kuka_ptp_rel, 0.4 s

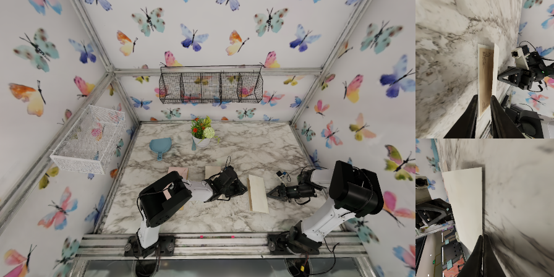R joints -26 107 41 -50 -49 -33, 208 -263 11, 8 81 -58, -5 -58 -81, 0. L joints -56 113 55 19 18 -67, 225 -122 43, 16 -78 -60, -5 -62 78, 19. Camera -52 60 796, 63 0 -77, -1 -100 0

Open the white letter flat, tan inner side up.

R: PTP_REL {A1 -0.27, A2 1.28, A3 -0.43, A4 1.42, A5 -0.62, A6 -0.22}
L: PTP_REL {A1 -1.86, A2 3.79, A3 3.33, A4 0.13, A5 -1.93, A6 -1.46}
L: GRIP(0.0)
